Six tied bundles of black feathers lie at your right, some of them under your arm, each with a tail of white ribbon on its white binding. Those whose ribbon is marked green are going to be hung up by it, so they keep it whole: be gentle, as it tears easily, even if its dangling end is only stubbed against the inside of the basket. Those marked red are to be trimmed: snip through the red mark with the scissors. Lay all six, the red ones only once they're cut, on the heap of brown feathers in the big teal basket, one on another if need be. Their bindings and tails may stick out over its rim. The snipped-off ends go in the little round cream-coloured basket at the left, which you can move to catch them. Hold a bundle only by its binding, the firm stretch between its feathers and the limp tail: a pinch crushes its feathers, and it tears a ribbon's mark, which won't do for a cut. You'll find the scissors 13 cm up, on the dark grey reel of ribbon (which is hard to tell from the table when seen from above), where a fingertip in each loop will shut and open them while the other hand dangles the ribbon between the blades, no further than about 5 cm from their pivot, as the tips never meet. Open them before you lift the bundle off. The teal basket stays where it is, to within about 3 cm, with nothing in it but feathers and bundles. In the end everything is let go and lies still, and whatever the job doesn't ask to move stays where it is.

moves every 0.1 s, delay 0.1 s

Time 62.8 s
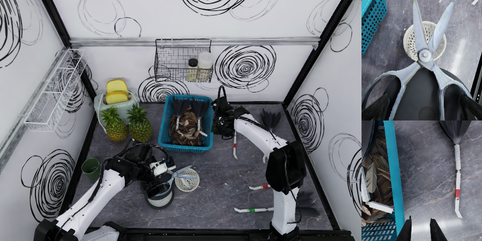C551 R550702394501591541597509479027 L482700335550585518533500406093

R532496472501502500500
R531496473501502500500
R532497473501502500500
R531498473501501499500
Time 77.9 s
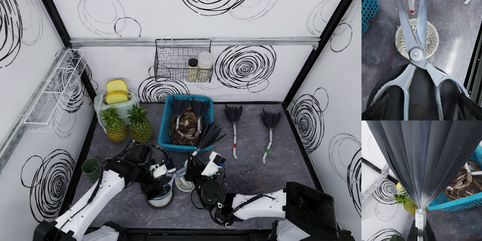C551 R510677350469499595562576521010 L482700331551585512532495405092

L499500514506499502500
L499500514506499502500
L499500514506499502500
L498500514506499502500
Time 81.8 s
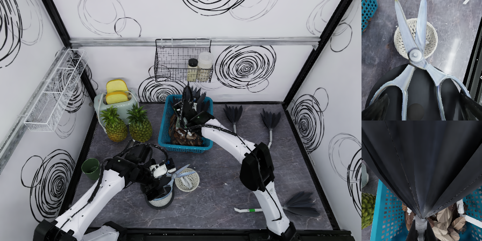C551 R507696407491574567597521489010 L482700331551585512532494406093

R508534517494497492491 L501497511506500500500
R508532514496498495491 L500497509505500500500
R506531512497499496491 L501496508504500499500
R502530511497499497491 L502496504503500498500
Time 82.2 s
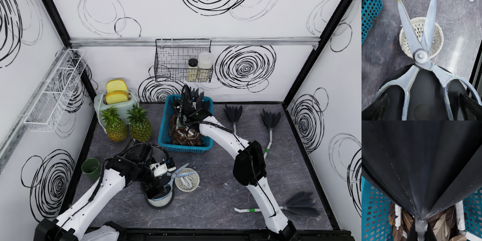C551 R510702412494577563598516490010 L482700334548586516533499406093

R499528510498499497491 L503495501
R498523508 L502496500
R499520507 L502496498
R500519508 L502497497
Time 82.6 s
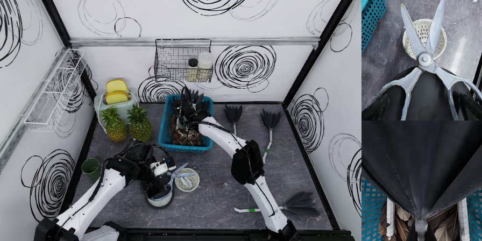C551 R510706413495578562598515490010 L482700335549586518533500406093

R500520509 L501497497
R500522510 L501498497
R501522509 L501500496
R500520508499499499519 L501501496
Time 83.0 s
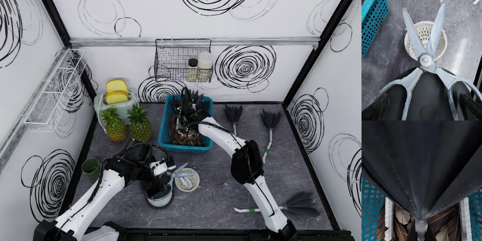C551 R510708414494578562598515490010 L482699335549585519534501406093

R500517506499499499519 L501501496
R500516505499499499515 L501501497
R500516505 L500501497
R500516505 L500501497
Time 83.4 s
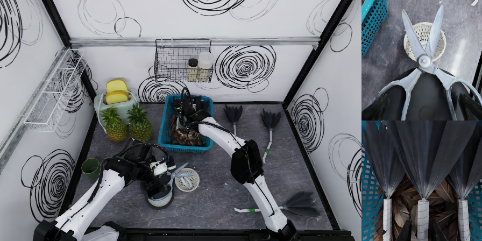C551 R510708414494578562598515491027 L482699335550584518533501406093

R500514504 L500502497
R501509503 L499502498
L499502498
R499495501 L499502498
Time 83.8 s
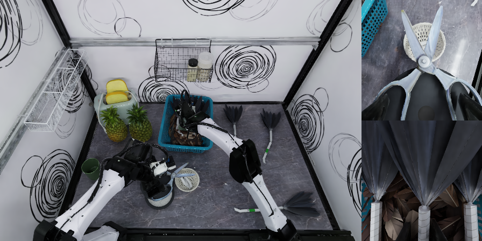C551 R510713415495580560599513491027 L482699335550584518533500406093

R499495501 L500501498
R499496500
R500496500
R500497500
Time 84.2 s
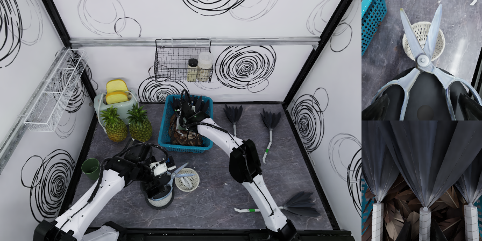C551 R510713416494579561599514491027 L482699334550585517533500406093

R500497499
R500497499
R500497499
R500498499
R500497499
R500498499
R500498499
R500498500
R500498500
R500498500
R500491500501501501500
R501484500502501501500
R504468500505500503500
R508452500508500505500
R521451498504500503500
R531458499500499501500
R542477499495499498500
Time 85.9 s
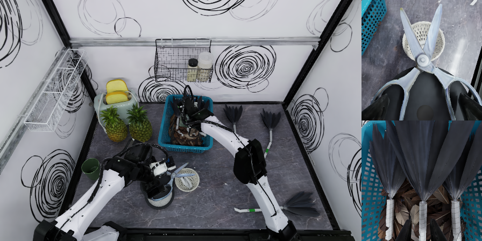C551 R513699415491575565598518492027 L482699334550585517533500406093

R549498494490498495500
R549509490487497493500
R546509487486496493500
R542506486487495494500
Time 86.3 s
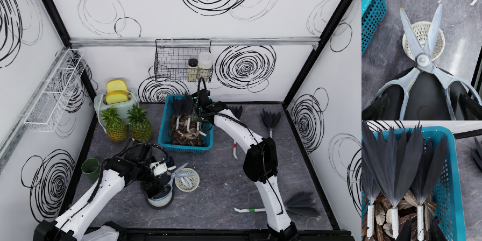C551 R530698416495581559599513490027 L482699334550585517533500406093

R543505485487495494500
R544506484488495495500
R544508485488495495500
R543513485489496495500
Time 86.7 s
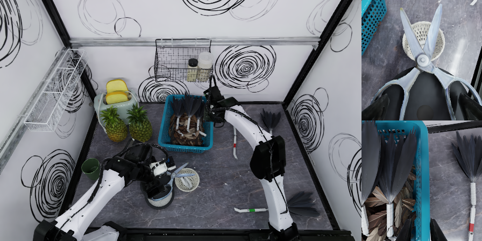C551 R544699414498587550599508490027 L482699334550585517533500406093

R541515487490496496500
R539519486490495497506
R538520488491495498506
R537520489493495498506
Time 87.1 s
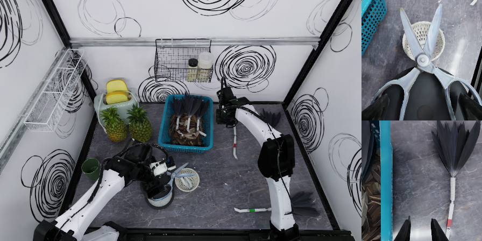C551 R556704412500591542599504491031 L482699334550585517533500406093

R533518492494496498500
R521511495497496499500
R516507497498496500500
R514507496498496500500
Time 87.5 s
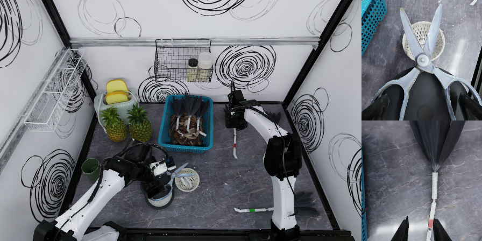C551 R569711410502593536600501492035 L482699334550585517533500406093

R514507495497497500500
R512506495498497500500
R512505495498498500500
R507504495
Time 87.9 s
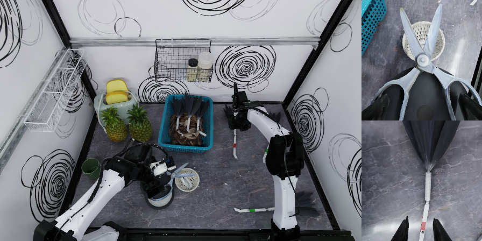C551 R573714409502594534600500494035 L482699334550585517533500406093

R506502495498498501505
R505502495499498501505
R507504495
R508505495498499500500
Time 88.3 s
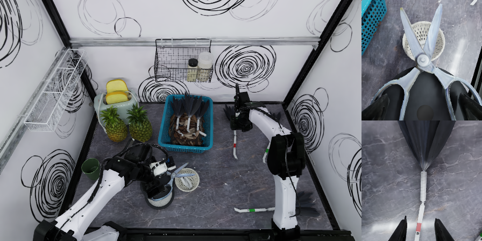C551 R574715409502594534600500494039 L482699334550585517533500406093

R507502496
R504500496
R501500496
R500500496
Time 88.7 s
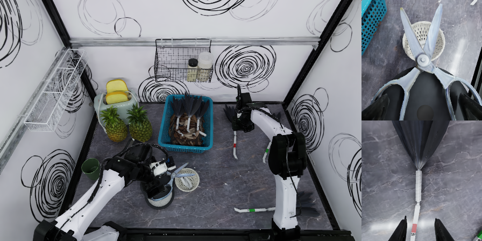C551 R576715409503594533600499494039 L482699334550585517533500406093

R500500496
R500500496
R500500496
R500500496
R500499498
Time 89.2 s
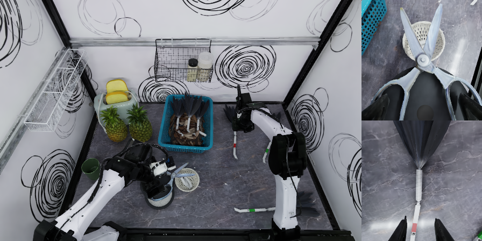C551 R576716408502595532600499495039 L482699334550585517533500406093

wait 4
R500503503
R500507506
R500515514499502500500
R499524522499503500500
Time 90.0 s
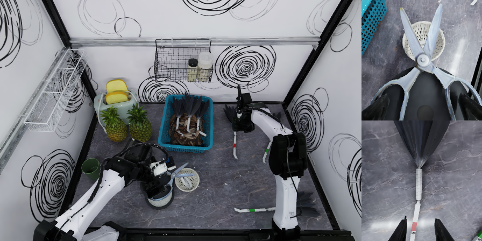C551 R576715408502594533600500495039 L482699334550585517533500406093

R499534525499504500500
R499545519496504500500
R500543513496504500500
R500535513498503500495
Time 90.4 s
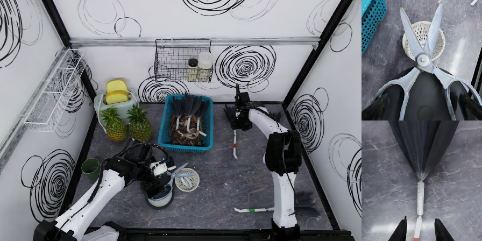C551 R576722414502595532600500494039 L482699334550585517533500406093

R500528514500503500495
R500525514
R500526513
R501527510
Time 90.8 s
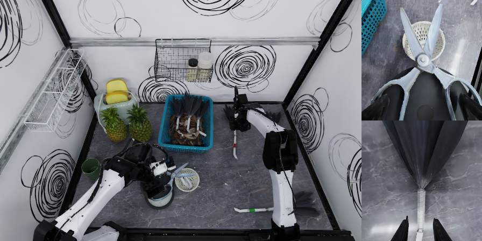C551 R576725417502594533600500494035 L482699334550585517533500406093

R501524508
R501524508
R500524508
R500526509
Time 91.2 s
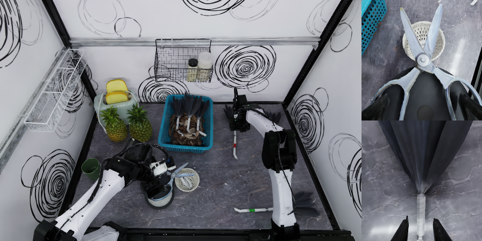C551 R576727418502594533600500494035 L482699334550585517533500406093

R500526507
R501523506
R501520505
R501518505
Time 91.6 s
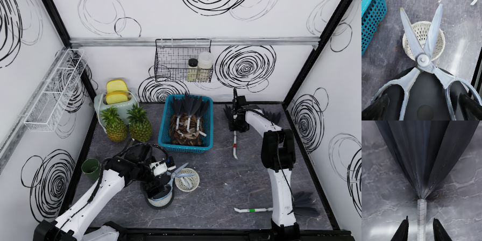C551 R576729418502594533600500494035 L482699334550585517533500406093

R501518505
R500518504
R501517503
R501511500
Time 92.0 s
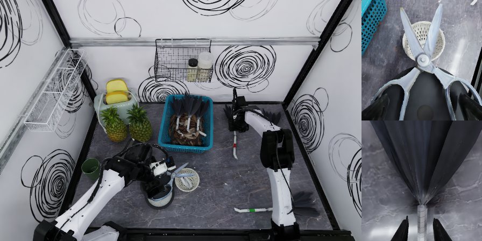C551 R576732419502595533600500493035 L482699334550585517533500406093

R501504501
hold
hold
hold
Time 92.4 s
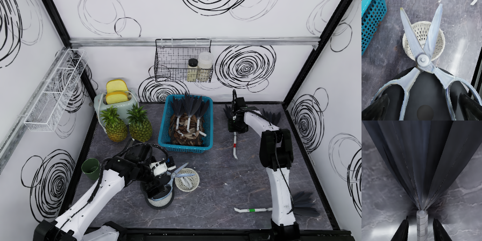C551 R576733420502595532600501492035 L482699334550585517533500406093

hold
R500501499499500499465
R500501499499500500465
R500502498499500500486
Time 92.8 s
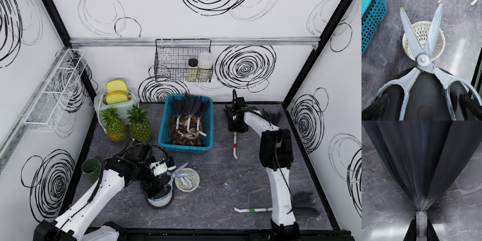C551 R576733420503594533600500491012 L482699334550585517533500406093

R500501497499499500491
R500501497499499500491
R500501497499499500491
R500494498
R500488499
R500468502502500503491
R500450506506500507491
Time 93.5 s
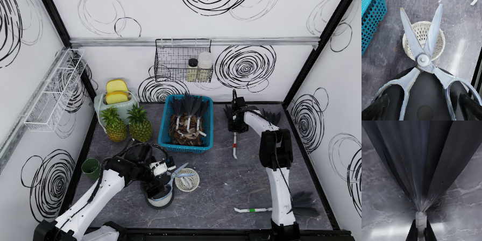C551 R576732420503595532600500491010 L482699334550585517533500406093

R499433510512500513491
R498416512518500518491
R496422512518500515491
R490421508521499517491
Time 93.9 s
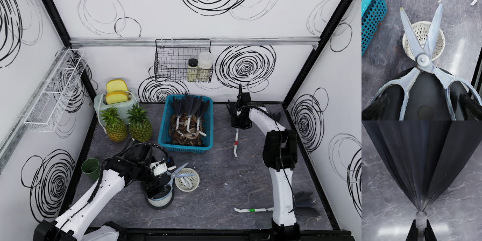C551 R578722421496593536599508490010 L482699334550585517533500406093

R484426504522499519491
R479434493521498521491
R474432490523498522491
R469435486524498520491
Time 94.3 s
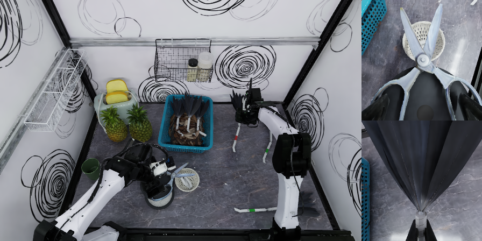C551 R576707418482585550596526490010 L482699334550585517533500406093

R466439483525499519491
R466445481524499518491
R462450478524498518491
R461451478524498517491
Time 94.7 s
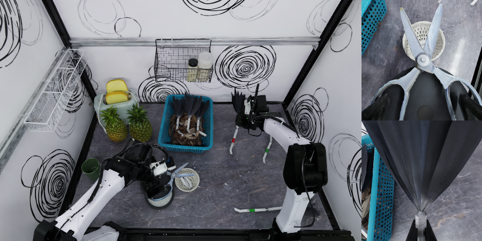C551 R569700408472574561591540493010 L482699334550585517533500406093

R463450477524499517491
R465448477524499517491
R466448476524499517491
R467449476523500517491
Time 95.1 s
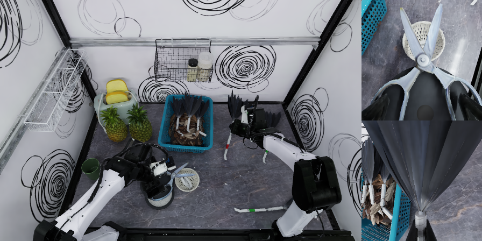C551 R559696397464562570586551499010 L482699334550585517533500406093

R468450475523500517491
R469451474523501517491
R472452473523501517491
R473451472523502517491
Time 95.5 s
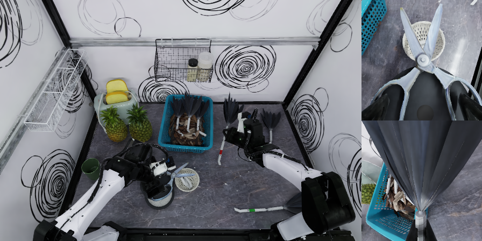C551 R550693388457550575580560505010 L482699334550585517533500406093

R474451472523502517491
R474450471522503517491
R476451471522503518491
R478452470522504519491
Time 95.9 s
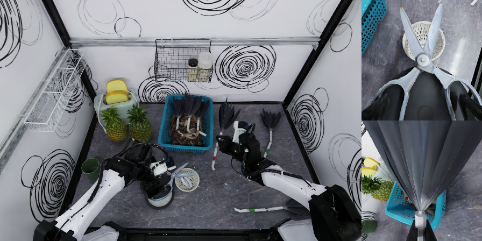C551 R539688376452534581572567515010 L482699334550585517533500406093

R479453470522504519491
R478454470521504520491
R478454471521504520491
R476457473518505518491
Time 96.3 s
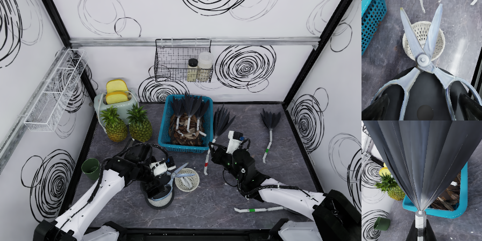C551 R531685366449520584566572523010 L482699334550585517533500406093

R474462476515505515491
R472472481511505512491
R474479486508505509491
R482478493507505509491
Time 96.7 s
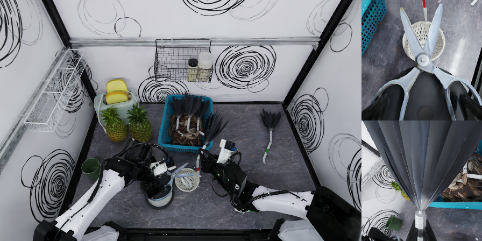C551 R518683357448509585562573530010 L482699334550585517533500406093

R484472495507505510491
R485471496507504510491
R484474494506502509491
R486477494505502508491
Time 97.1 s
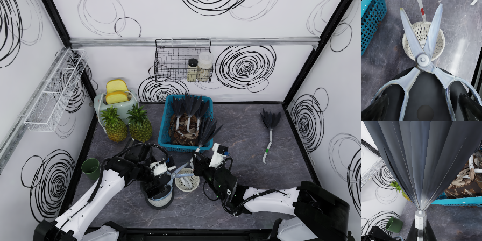C551 R512682356450506587561573530010 L482699334550585517533500406093

R490478495505501508491
R493477497505501508491
R493477497504501507491
R492477496504500507491
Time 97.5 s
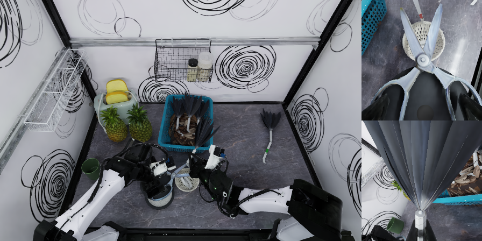C551 R510682355452506587561573529010 L482699334550585517533500406093

R489477494504500507491
R489481494504500506491
R492482495504500506491
R495480497504500506491
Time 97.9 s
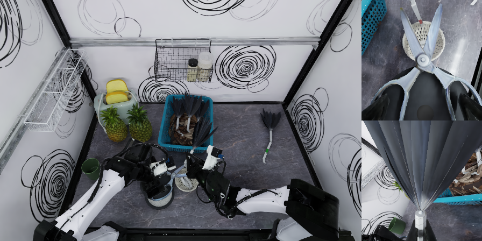C551 R507682354451505587561573530010 L482699334550585517533500406093

R498479498504500507491
R497479498504500507491
R497479498504499506491
R497479498504499506491
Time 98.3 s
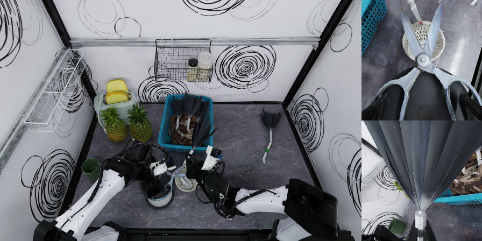C551 R507682354452505588561574530010 L482699334550585517533500406093

R497481498503499505491
R499486498503499504491
R500490498502499503491
R501493499
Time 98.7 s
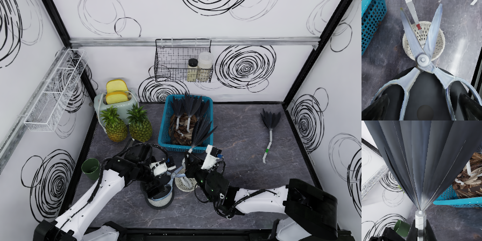C551 R506678354451500587557576532010 L482699334550585517533500406093

R501496499
R501497499
hold
hold
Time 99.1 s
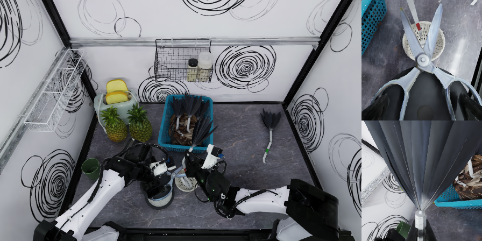C551 R507676353451499587556576533010 L482699334550585517533500406093

R500503500
R500503500
R500503500
R500503500
R500503500
R500503500
R500503500
R500502498
R499502496
R499502494
R499501492
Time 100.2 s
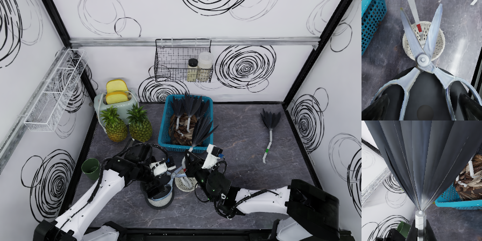C551 R506676353451498587556576533010 L482699334550585517533500406093

R500501494 L500500500500500500460
R502501497 L500500500500500500460
R504503500499502498491 L499500501500500501460
R504503500499502498491 L499500501500500501465
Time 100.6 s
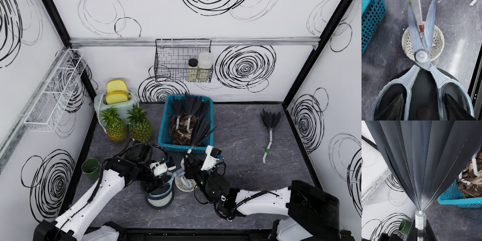C551 R505675351449498586555576534010 L482699334550585517533499406044

R504503500499502498491 L499500501500500501475
R503503500 L500500500500501500482
R503503501 L500500500500501500483
R503502501 L500500500500501500483
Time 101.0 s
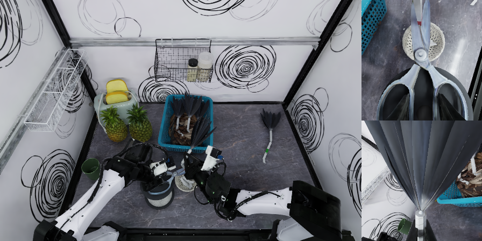C551 R505676351450499587556576533010 L482699334550585517534500406037

R502501501 L500500500500501500540
R502500501 L500500500500501500540
L500500500500501500540
L500499500500500500518
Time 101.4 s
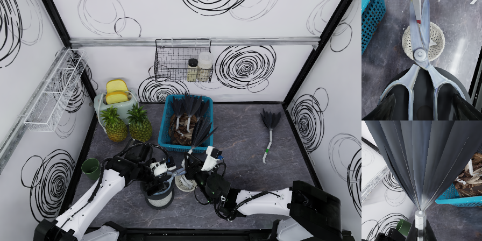C551 R506676351451500587557575532010 L482699335550585517533500405082

L500499499500500500511
hold
L501499498
L501499498
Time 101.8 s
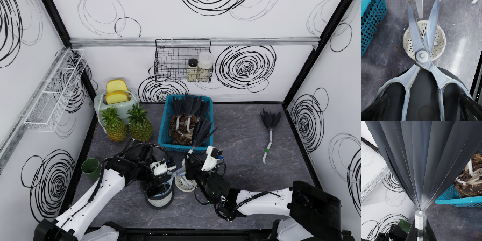C551 R506676351451500587557575532010 L482699335549585518533501406093

L501499498
hold
hold
hold
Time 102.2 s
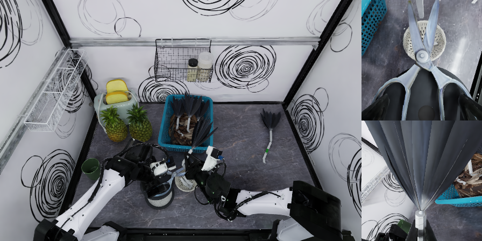C551 R506676351451500587557575532010 L482699335549585518533501406093

hold
R501495505499500499491
R502491510497500497491
R500486520493499493491
R498481530489499489491
R494487535484498485491
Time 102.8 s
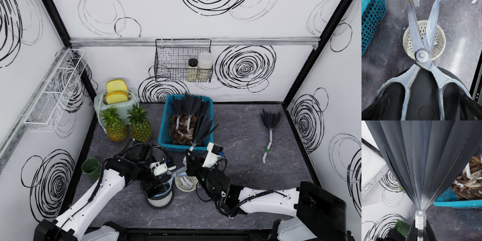C551 R507673355452504588560574530010 L482699335549585518533501406093

R492502534480496480491
R490519531476495476491 L500499500500500499472
R489532529474495474491 L500500500500500499472
R487544526472495473491 L501499502500500499486
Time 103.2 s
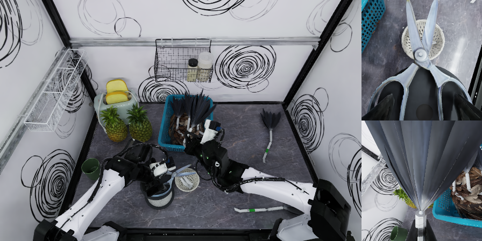C551 R506663370454523586570568520010 L482699334549585516533499405066

R488550522472496472491 L501499503
R488552516473497473491 L500494503
R489552511474497474491 L499489502
R490554508474497474491 L492477500
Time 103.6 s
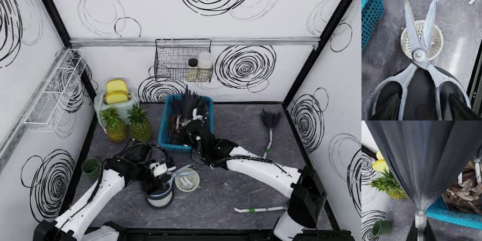C551 R500672378459552575584554508010 L482698334550585516532499405066

R491555506475498474491 L486469497
R493556506475498474491 L476469492
R495557504475499473491 L470474486
R500557505477499475491 L466482481498502502500
